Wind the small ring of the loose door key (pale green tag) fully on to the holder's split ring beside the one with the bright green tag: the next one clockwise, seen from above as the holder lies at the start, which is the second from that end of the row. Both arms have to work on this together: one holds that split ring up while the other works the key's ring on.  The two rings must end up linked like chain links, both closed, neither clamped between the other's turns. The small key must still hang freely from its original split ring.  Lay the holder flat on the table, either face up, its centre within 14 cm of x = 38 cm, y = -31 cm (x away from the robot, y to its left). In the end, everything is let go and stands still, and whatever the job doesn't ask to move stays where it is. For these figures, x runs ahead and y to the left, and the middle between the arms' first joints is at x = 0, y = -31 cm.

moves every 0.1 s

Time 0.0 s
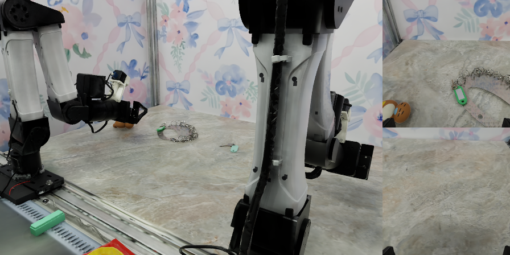C518 R577570408562542566575493434091 L448563494546518587588505452092

L504503501493496501460
L508506503486493502460
L511507505480489502468
L509510506477486503487
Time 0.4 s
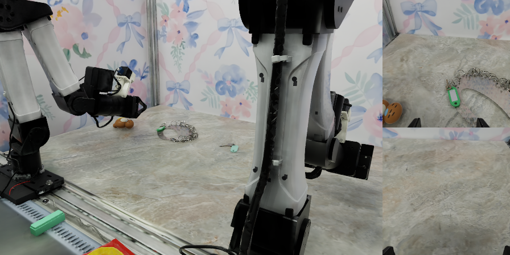C518 R577570408562542566575493434091 L453561496543526586589500455044

L504521504473485506493
L500528501471484508500
L499527500471484508500
L500524499472484507500
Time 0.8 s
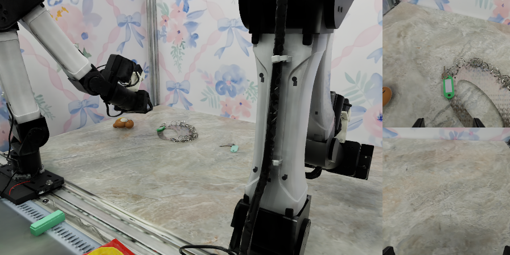C518 R577570408562542566575493434091 L458564498533548582594492467040

L500526498471484508500
L498527497471484508500
L498525496471484508500
L498523494472484508500
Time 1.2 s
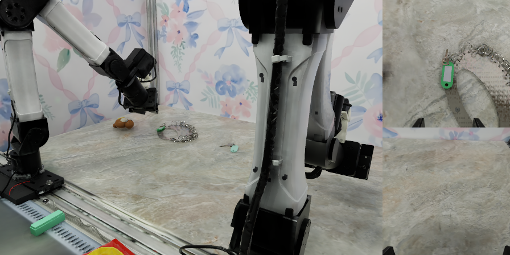C518 R577570408562542566575493434091 L461568500520568570598489482040

L500521493472485508500
L500521492471486507500
L500520491471486507500
L500519489471486507500
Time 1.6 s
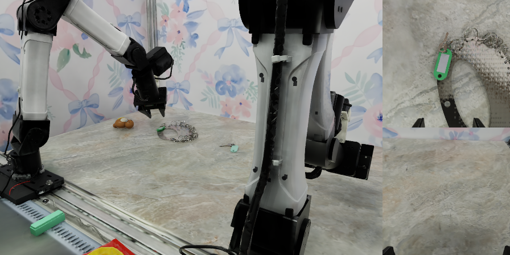C518 R577570408562542566575493434091 L466572501511584553599490497040

L494516489478489507500
L491514488479490506500
L491513488480491506500
L495511493481490506500
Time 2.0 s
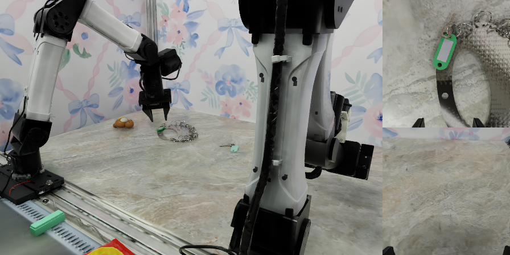C518 R577570408562542566575493434091 L468575500504592538599492507040

L497510494481491506500
L496510492481491506500
L495510491481491506500
L493509490483492506500
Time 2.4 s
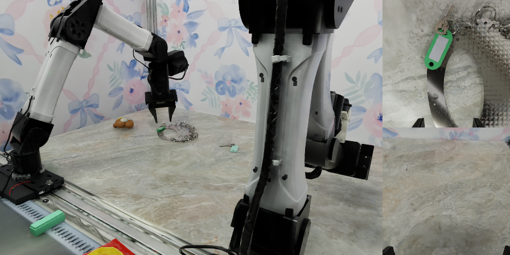C518 R577570408562542566575493434091 L471576501501597526599495515040

L490507490487494505500
L488505489491496505500
L488503491494497505500
L490503493495498504500
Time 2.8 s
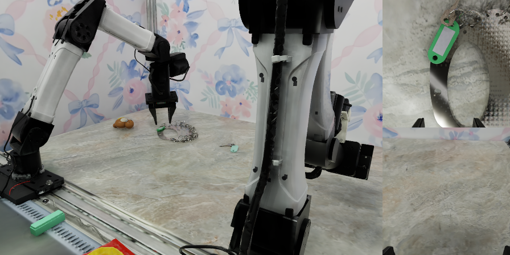C518 R577570408562542566575493434091 L470577500499598519598497518040

L492502495496498504500
L493502496497499503500
L495502498498499502500
L497502499
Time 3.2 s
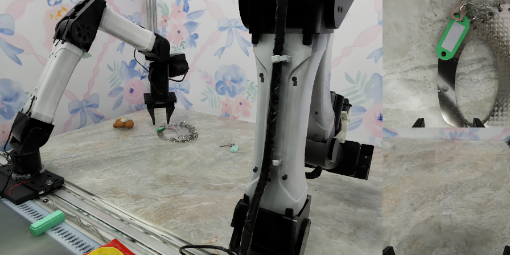C518 R577570408562542566575493434091 L469578499497599517598500519040

L498502499
L500501500
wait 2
L500506503
L500512505
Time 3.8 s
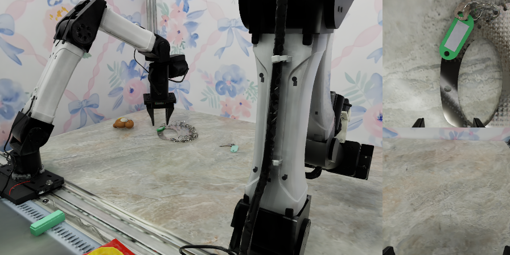C518 R577570408562542566575493434091 L468578499496599516598501520040

L499516507500499500500
L500513505
L500512504
L500510503
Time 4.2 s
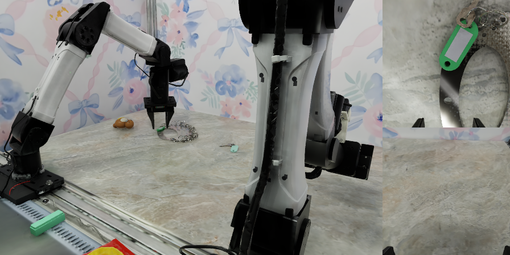C518 R577570408562542566575493434091 L468582500495599515598501521040

L500511504
L498513503500499500500
L498514503
L498514502
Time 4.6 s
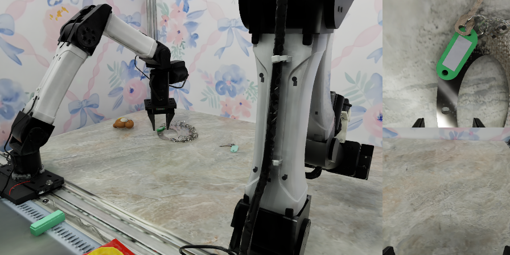C518 R577570408562542566575493434091 L468583502496599516598501522040

L498511501
L498508499
L498506499
L498505498
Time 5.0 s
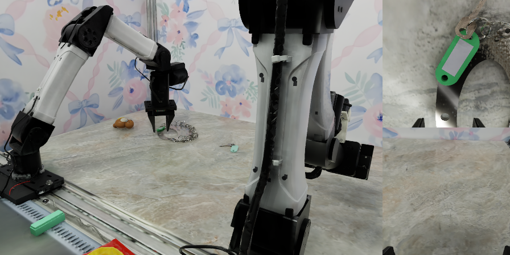C518 R577570408562542566575493434091 L468585502496599516597501522040

L498505498
L498505498
L498504499
hold
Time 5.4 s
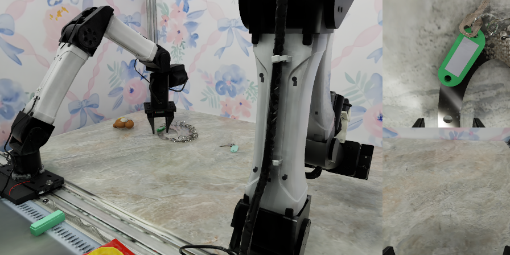C518 R577570408562542566575493434091 L468586502495599515597501522040

hold
hold
L500502499
L500504499
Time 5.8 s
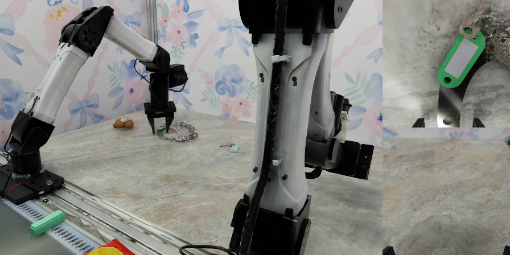C518 R577570408562542566575493434091 L468586502496599516597501522040

L500506500
L500507500
L501509500
L500510500
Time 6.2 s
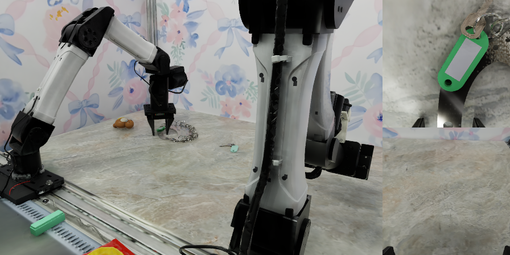C518 R577570408562542566575493434091 L468588502496599516597501522040

L500511500
L500511500
L499513499
L500500500500500500500
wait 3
L501500500500500500460
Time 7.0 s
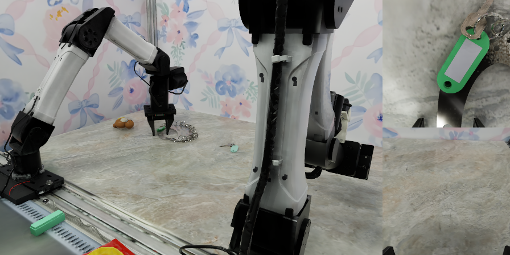C518 R577570408562542566575493434091 L468588502496599516597500522030

L501500500500500500460
L500500500500500500480
L500500500500500500480
L500500500500500500480
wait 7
L501497497500499500490
L501495495500498500490
L503495480500493500490
L506495466500488500490
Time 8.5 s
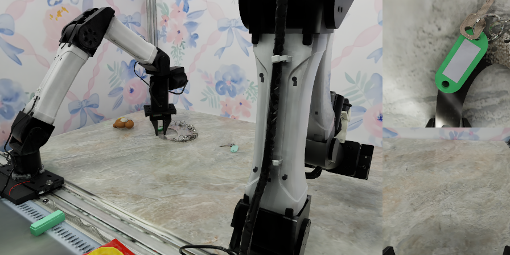C518 R577570408562542566575493434091 L468588502496599516597500525020

L507495453500484500490
L509495447499483500490
L507495449499481500490
L505495451499479500490
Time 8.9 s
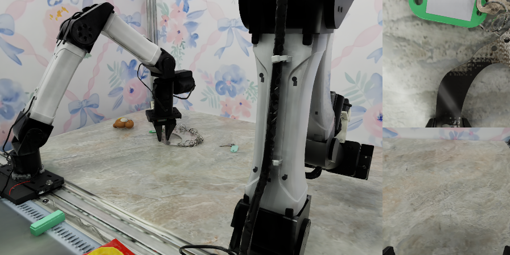C518 R577570408562542566575493434091 L472588487493598516592500539020

L503495452499479500490
L502495454499481500490
L499495462499484501490
L498495468499486501490
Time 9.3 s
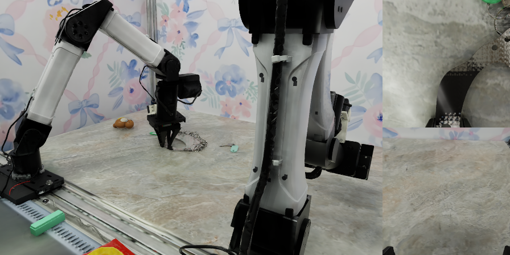C518 R577570408562542566575493434091 L475588475491598515585499553020

L497495473499487501490
L497495474498489501490
L496495476498491501490
L496495478498493501490
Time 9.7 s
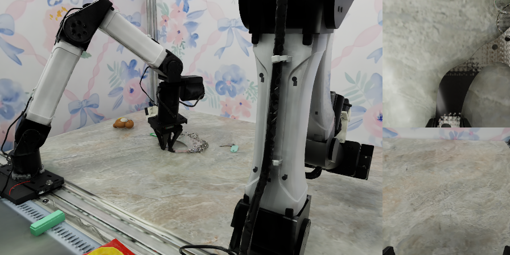C518 R577570408562542566575493434091 L476588470490598515580499561020

L495495480498494501490
L496495481498495501490
L495497481498496501490
L496498481498496501490
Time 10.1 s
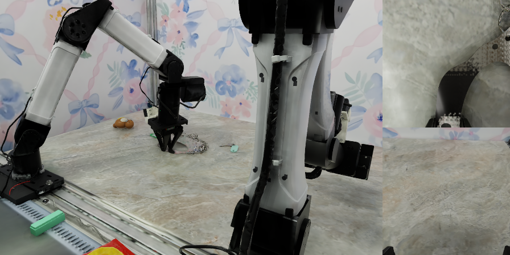C518 R577570408562542566575493434091 L476588467490598515577498564020

L495498483498497502490
L496498486498498502490
L495498489497499502490
L495498489497499501490
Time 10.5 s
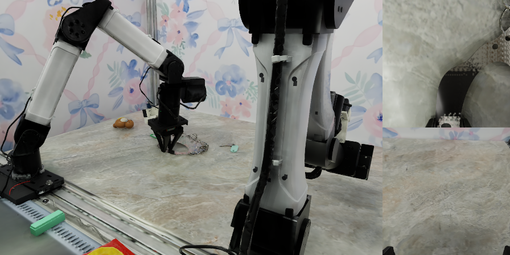C518 R577570408562542566575493434091 L476588466490598515575498566020

L495498490497500501490
L495498490497500502490
L495498491
L495497491
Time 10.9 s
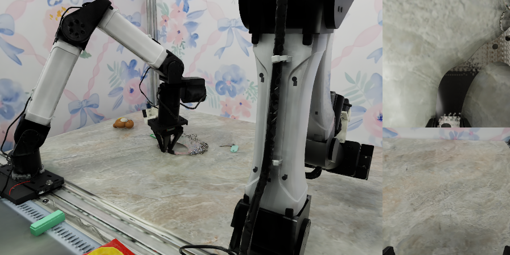C518 R577570408562542566575493434091 L476588466490598515575498566020

L495497491
L495498493
L496497496
L497498499
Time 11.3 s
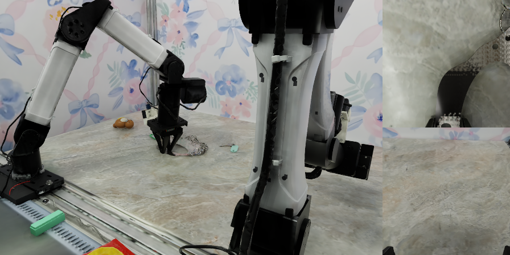C518 R577570408562542566575493434091 L475588463488599512575500566020

L497498500
L498498501
L499498501
L500498501
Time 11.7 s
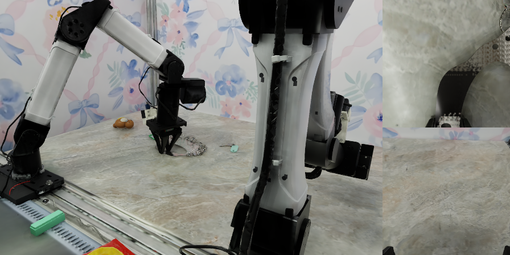C518 R577570408562542566575493434091 L475588463487599512575502566020

L501498502
L501498502
L501499502
L502499502
L502499502
L502499502
L502499502
L502499502
L502499502
L502499502
L502499502501500499514
L502499501501500499514
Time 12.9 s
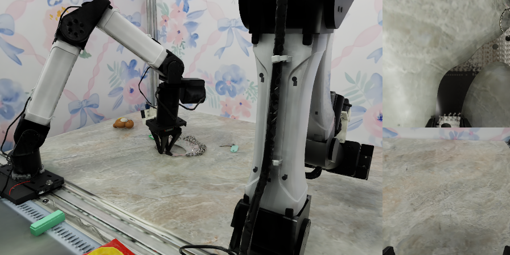C518 R577570408562542566575493434091 L474588463487599511575502566027

L502499501501500499513
L502499502
L502500502
hold
hold
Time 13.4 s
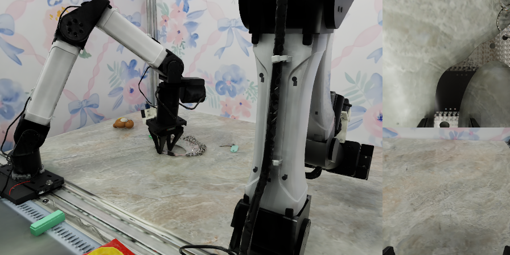C518 R577570408562542566575493434091 L475588463488599512575501566033

hold
L504479501501502500500
L508458502502503501500
L517453501503511502500
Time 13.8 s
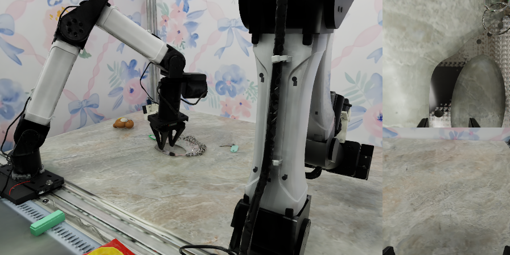C518 R577570408562542566575493434091 L478582464490599513576499565033

L522458499505518505500
L522476494505524509500
L522490493505526512500
L526502497506526512500
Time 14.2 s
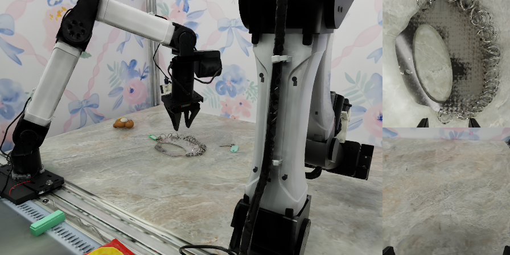C518 R577570408562542566575493434091 L489570463495597522588494547033

L530506501507525510500
L524506504506520507500
L528504505506520505500
L532505504507521505500
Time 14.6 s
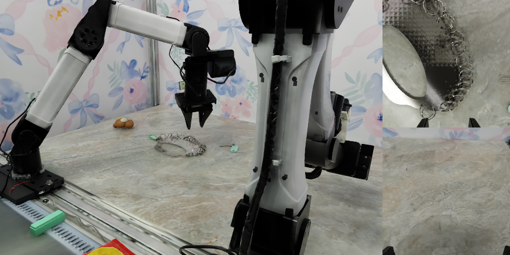C518 R577570408562542566575493434091 L499568464498596529596493528033

L529507504506518505500
L531511501507520506500
L533514501508522506500
L527513502507518506500
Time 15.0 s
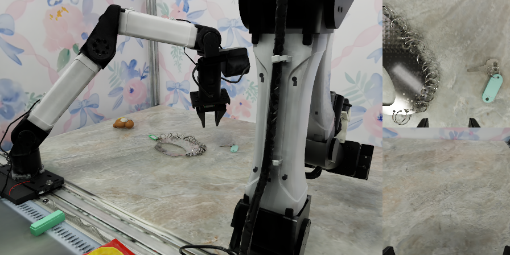C518 R577570408562542566575493434091 L510568464504593535599493509033

L528516501507518506500
L528517502507517505500
L528517503507517505500
L519517502506513505500
